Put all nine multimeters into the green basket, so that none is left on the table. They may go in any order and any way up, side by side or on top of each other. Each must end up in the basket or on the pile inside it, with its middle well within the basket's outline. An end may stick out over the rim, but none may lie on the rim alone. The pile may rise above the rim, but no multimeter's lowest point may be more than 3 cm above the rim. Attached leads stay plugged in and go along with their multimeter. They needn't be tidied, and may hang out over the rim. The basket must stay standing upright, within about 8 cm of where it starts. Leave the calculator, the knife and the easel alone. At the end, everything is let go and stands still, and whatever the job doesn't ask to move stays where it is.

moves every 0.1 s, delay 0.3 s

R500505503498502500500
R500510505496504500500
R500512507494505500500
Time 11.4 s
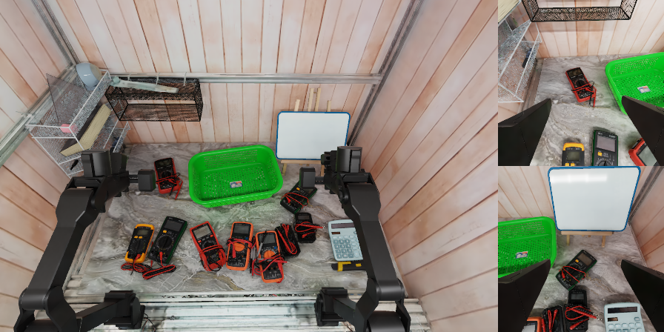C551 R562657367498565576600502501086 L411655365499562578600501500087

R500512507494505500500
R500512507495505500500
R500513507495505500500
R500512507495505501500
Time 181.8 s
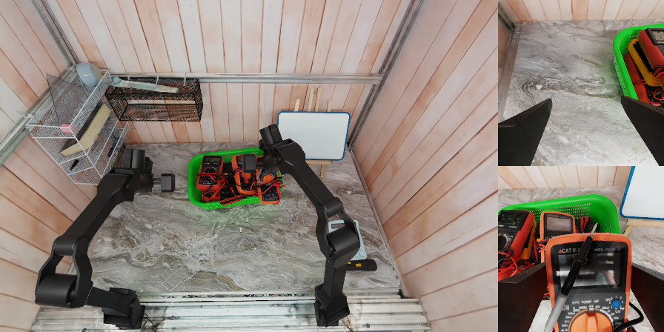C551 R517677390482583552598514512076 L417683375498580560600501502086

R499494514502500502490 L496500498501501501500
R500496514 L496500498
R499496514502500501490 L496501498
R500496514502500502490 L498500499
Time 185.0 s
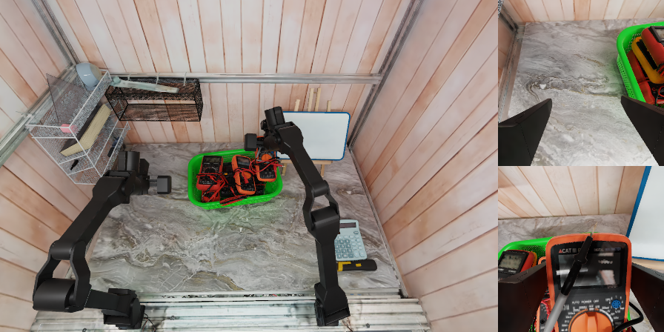C551 R516675414476578558597521513076 L414683374498579561600501502086

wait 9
R500506501
R499510501499499500490
R499514502
R498514502498499500490
R499515502
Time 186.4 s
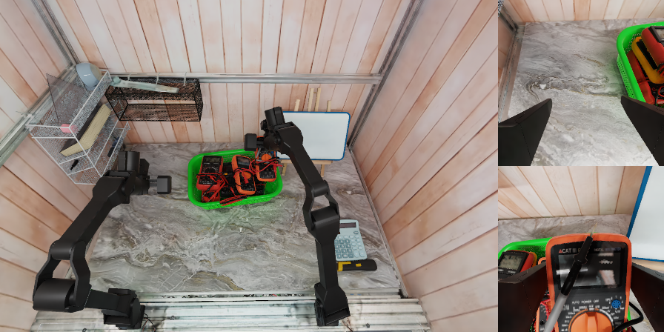C551 R516676414475577558597521513076 L414683374498579561600501502086

R498515501498499500490
R498515501497499500490
R498514502
R498514502498500499490
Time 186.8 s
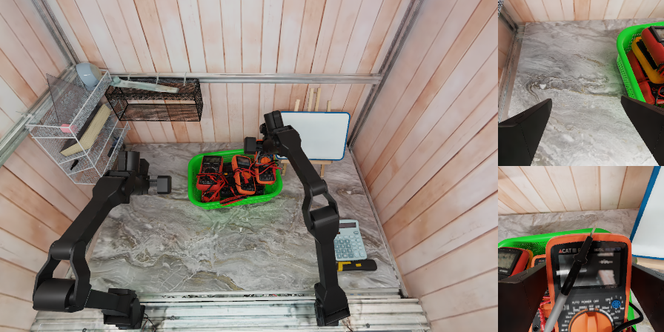C551 R515682414475579556597522513076 L414683374498579561600501502086

R498515502497500499490
R498514502
R499514502498499500490
R500509501
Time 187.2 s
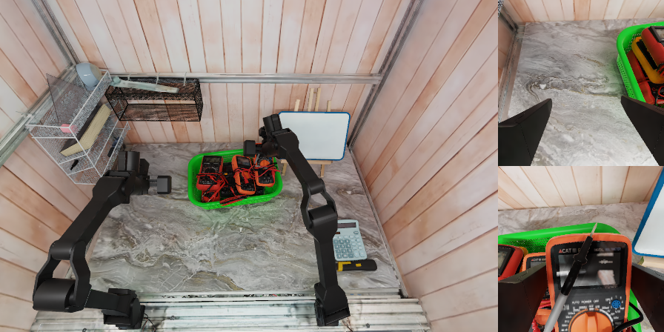C551 R515688415475581553597522513076 L414683374498579561600501502086

R499509500
R499510501499500500490
R498510501
R499508500498500500490
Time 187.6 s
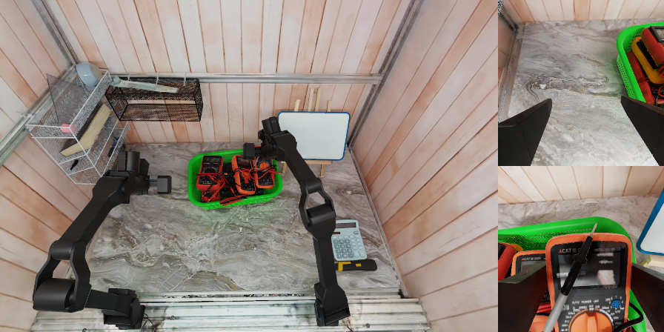C551 R514691415474582552597522514076 L414683374498579561600501502086

R499508500
R499506501
R499505500
R499506500499500499490
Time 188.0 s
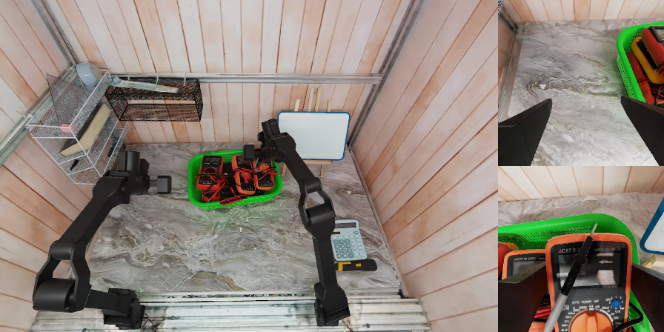C551 R514695416474582550597522514076 L414683374498579561600501502086

R499506500
R499505501
R499506501499499500490
R499506500
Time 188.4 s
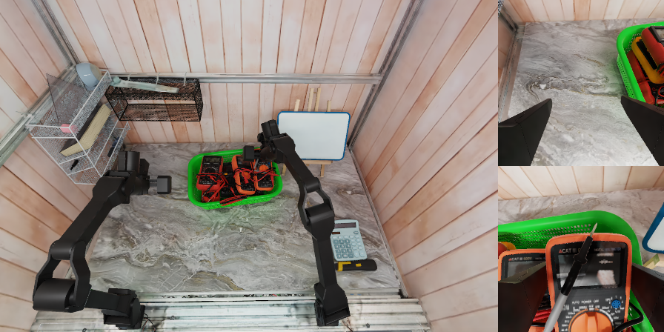C551 R514696416475583550597521513076 L414683374498579561600501502086

R499506500
R499507500
R499506500498500500490
R498506500
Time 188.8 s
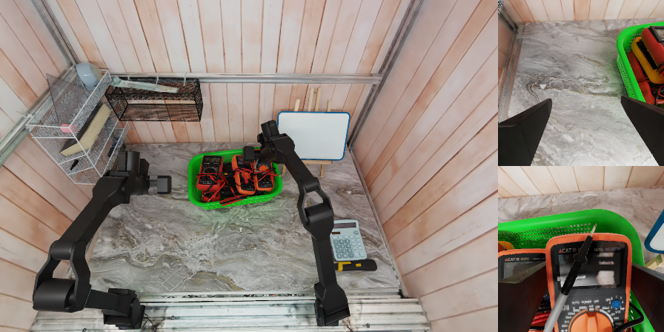C551 R514697416474583549597522514076 L414683374498579561600501502086

R499506500
R499508500
R499508500
R499508500
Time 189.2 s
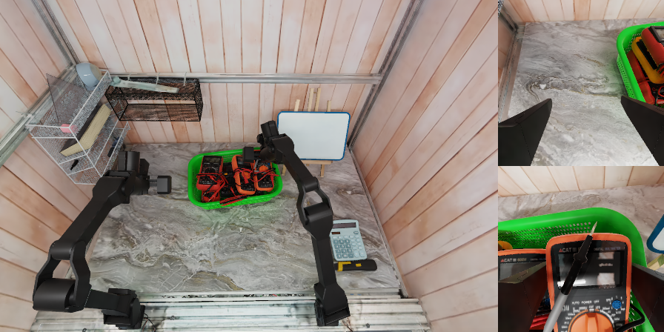C551 R514698416474583549597522514076 L414683374498579561600501502086

R499509499498500499490
R499508499
R500506499
R499506499
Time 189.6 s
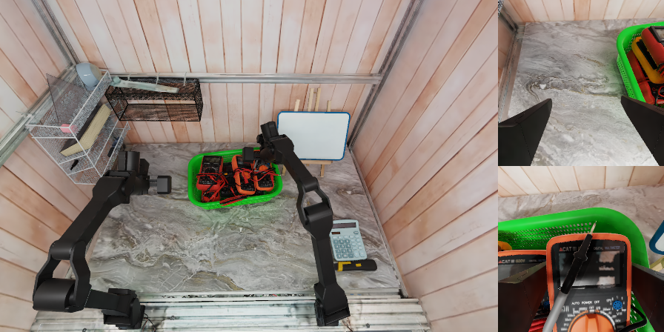C551 R514699417474583549597522514076 L414683374498579561600501502086

R499506499
R499505499
R500504499
R500504499
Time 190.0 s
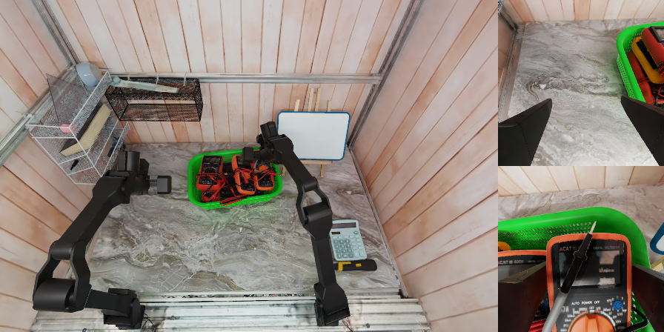C551 R514700417474583549597522514076 L414683374498579561600501502086

R500503499
R500502499
R500502499
hold
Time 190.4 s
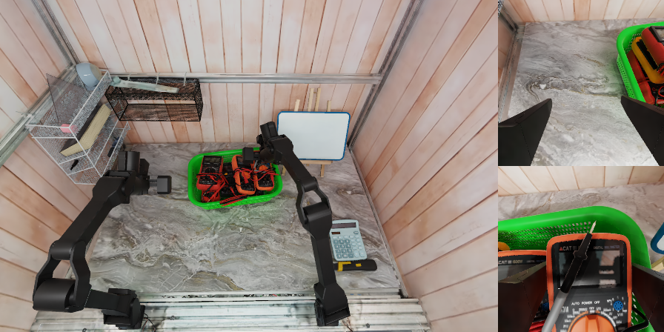C551 R514700417474583549597522513076 L414683374498579561600501502086

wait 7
R500501499500500500514
R500501499500500500510
R500501499499500500510
hold
R498492499
R498488499
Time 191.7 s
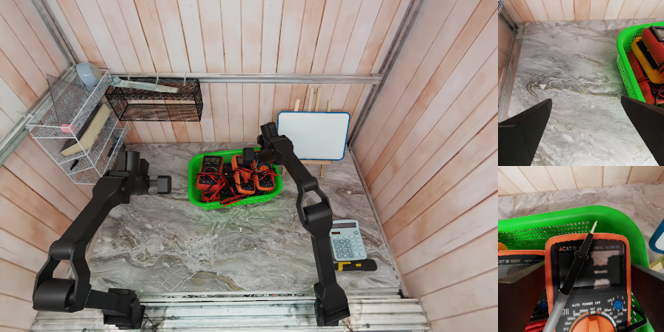C551 R514701417475584549597521512084 L414683374498579561600501502086

R498485498
R500483499502500501500
R501481499
R502481499
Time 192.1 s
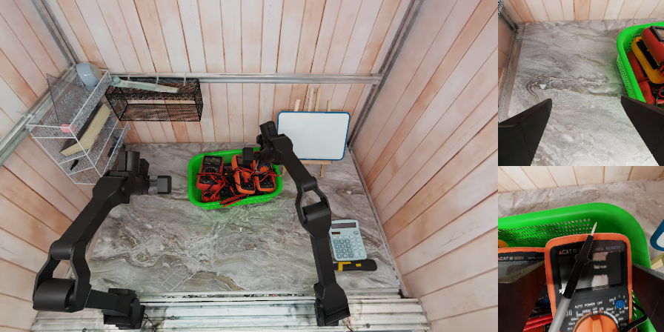C551 R513700416475585547597521513085 L414683374498579561600501502086

R501480499503500501500
R500481499503500501500
R501482499503501500500
R501480498504501500500
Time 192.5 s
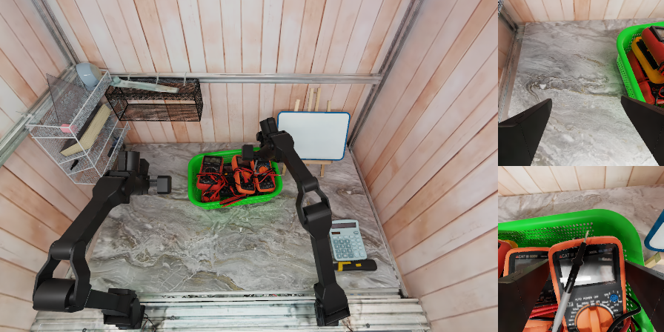C551 R513693415475584548597522513085 L414683374498579561600501502086

R502482496504501499500
R502483495503501499500
R503484494502501498500
R503485492502500497500
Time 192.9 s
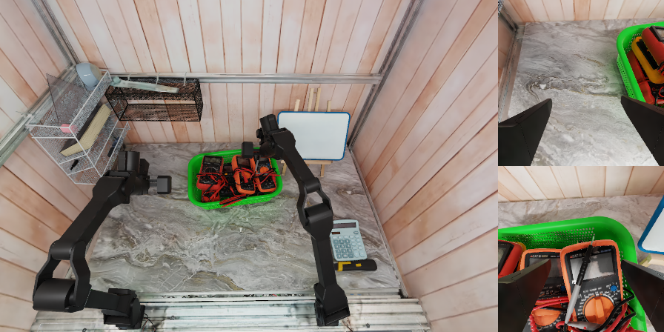C551 R513688414474582551597521515085 L414683374498579561600501502086

R504486491502500496500
R504487492502501496500
R504486492502501496500
R503485491502501496500
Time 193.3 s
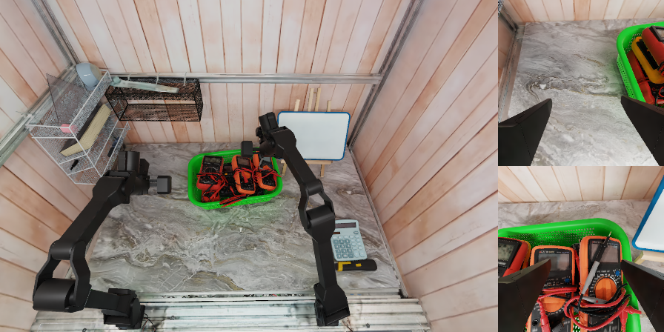C551 R513683411478583552597517515085 L414683374498579561600501502086

R503486491502500496500
R503486491502500496500
R504487493502501496500
R504489495501501497500
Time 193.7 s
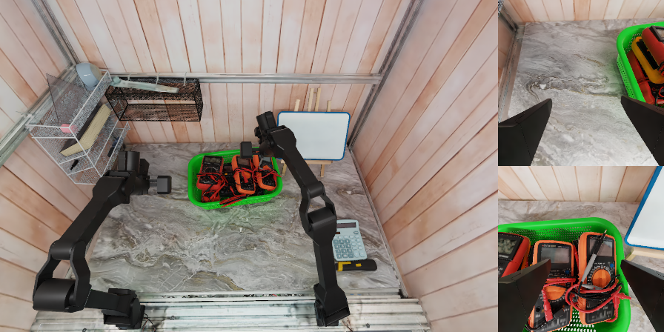C551 R514679408482583553598511515085 L414683374498579561600501502086

R503491496
R502492497501500499500
R502494498
R503493498502501499500
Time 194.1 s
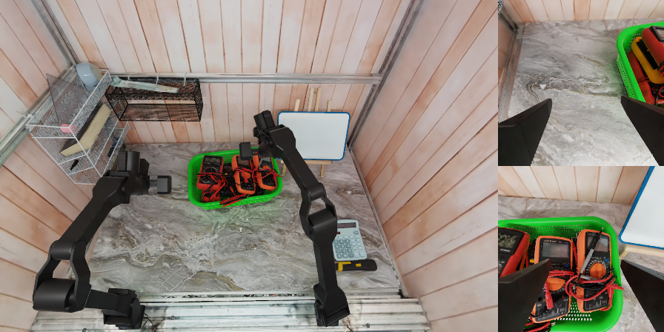C551 R515676404487584553599506515085 L414683374498579561600501502086

R502492498
R502493498502501499500
R503493498
R502493498501500499500
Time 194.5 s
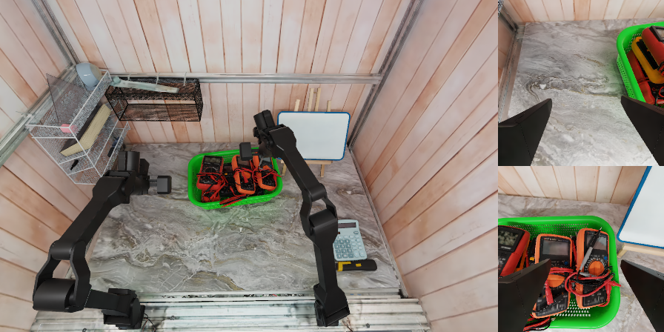C551 R515675403488584554599504515085 L414683374498579561600501502086

R502493498
R502493498501500499500
R503493498501501498500
R502493498
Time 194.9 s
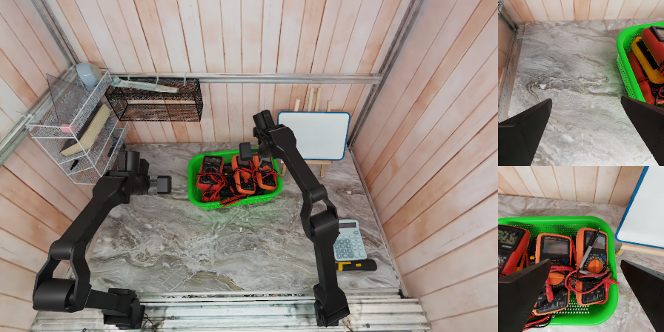C551 R515674402489583554599503515085 L414683374498579561600501502086

R502492498502500499500
R503494498
R503493498
R502493498501501499500
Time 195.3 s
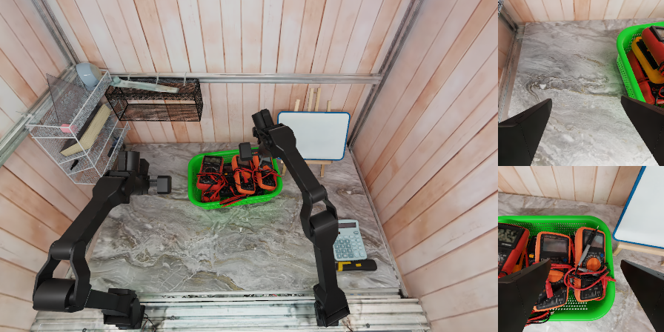C551 R515672401491584554599501516085 L414683374498579561600501502086

R502494499
R502495500
R501497501
R502497501
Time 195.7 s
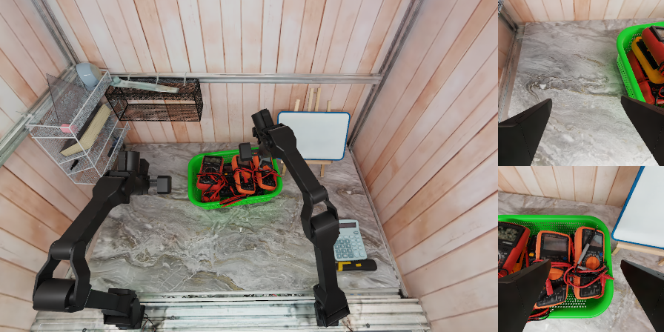C551 R516671400492583555599499516085 L414683374498579561600501502086

R502497501
R502496501
R501496501
R501498500
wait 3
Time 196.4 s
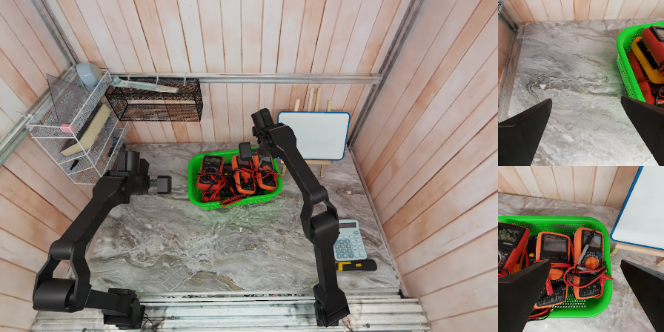C551 R516670400492583555599499516085 L414683374498579561600501502086

hold
hold
hold
hold
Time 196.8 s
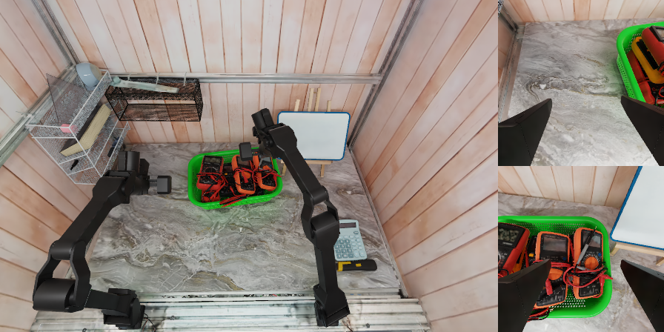C551 R516670400492583555599499516085 L414683374498579561600501502086

hold
hold
hold
hold
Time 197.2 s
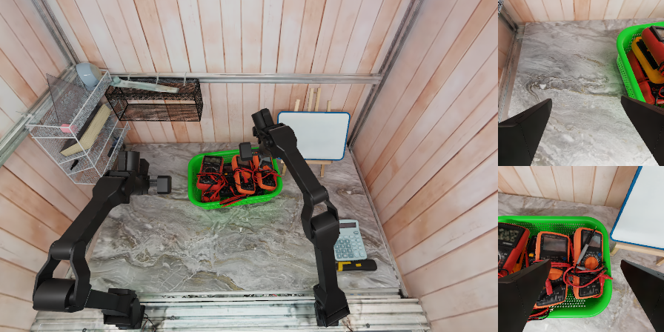C551 R516670400492583555599499516085 L414683374498579561600501502086

hold
hold
hold
hold
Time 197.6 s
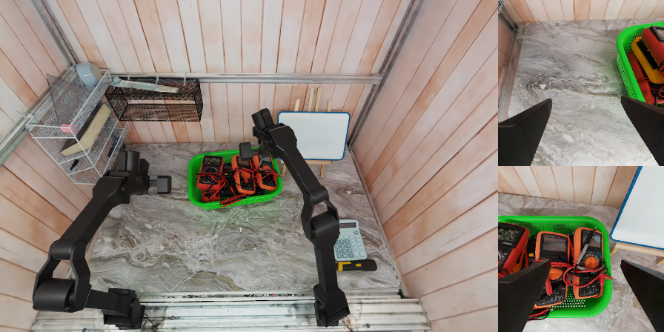C551 R516670400492583555599499516085 L414683374498579561600501502086

hold
hold
hold
hold
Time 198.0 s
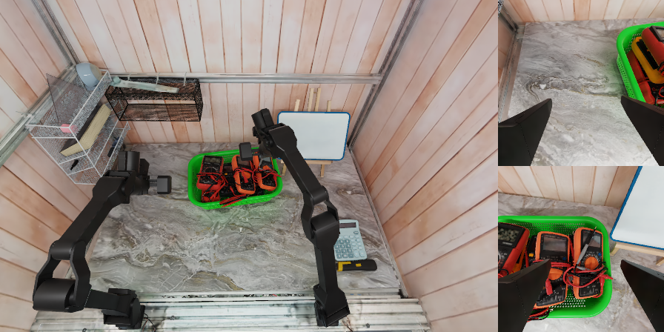C551 R516670400492583555599499516085 L414683374498579561600501502086

done
